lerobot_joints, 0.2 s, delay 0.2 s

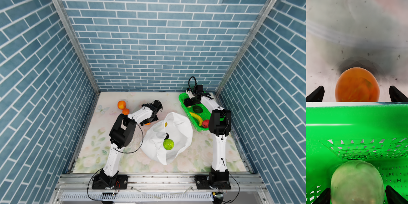R joints 2 139 117 -39 -8 -15, 587 -257 46, 48 17 -86, 33 -94 0, 76. L joints -33 126 96 -51 -17 -56, 409 98 30, 30 16 -94, 42 -91 -3, 92. Camera -111 74 889, 64 -2 -77, 0 -100 2
{"right_j1.pos": 2.3, "right_j2.pos": 138.6, "right_j3.pos": 117.4, "right_j4.pos": -38.8, "right_j5.pos": -8.5, "right_j6.pos": -14.9, "right_grip.pos": 80, "left_j1.pos": -32.9, "left_j2.pos": 125.7, "left_j3.pos": 96.0, "left_j4.pos": -50.7, "left_j5.pos": -17.3, "left_j6.pos": -55.8, "left_grip.pos": 98}

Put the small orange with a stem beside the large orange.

{"right_j1.pos": 2.3, "right_j2.pos": 138.6, "right_j3.pos": 117.4, "right_j4.pos": -38.8, "right_j5.pos": -8.5, "right_j6.pos": -14.9, "right_grip.pos": 80, "left_j1.pos": -32.5, "left_j2.pos": 125.7, "left_j3.pos": 95.0, "left_j4.pos": -49.4, "left_j5.pos": -16.2, "left_j6.pos": -55.1, "left_grip.pos": 99}
